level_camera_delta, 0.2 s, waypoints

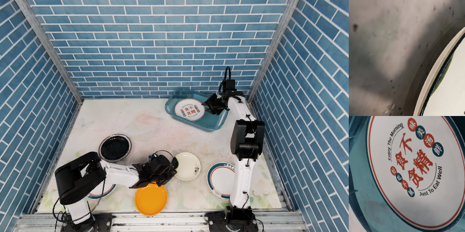R 174 751 684, -53 72 44, 56 69 -46, 36. L -8 874 346, 57 74 35, 64 -67 39, 23. Camera 893, 0 77 63, 100 0 0

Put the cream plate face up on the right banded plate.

R500500500500500500501 L502502501500500500499
